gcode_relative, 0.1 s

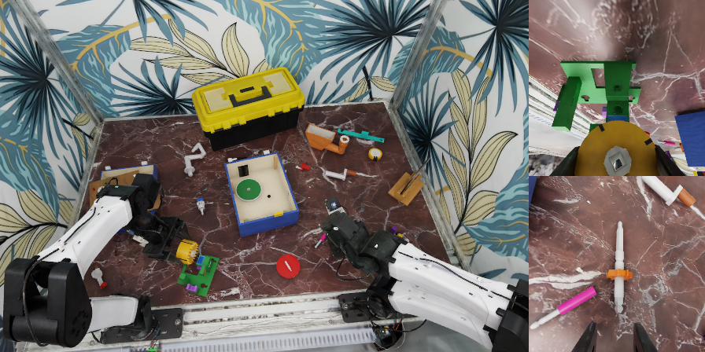R 191 -237 68, 62 -7 -78, 23 -94 26, 32. L 160 196 98, -18 -45 -88, 94 -33 -3, 60. Camera -139 -7 882, 55 -3 -84, -8 -100 -1

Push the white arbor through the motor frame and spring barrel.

T1 G91 G1 X0.0 Y-0.1 Z0.4 A0.0 B0.0 C0.0 S31.5
T2 G91 G1 X0.0 Y0.0 Z0.0 A0.0 B0.0 C0.0 S18.4
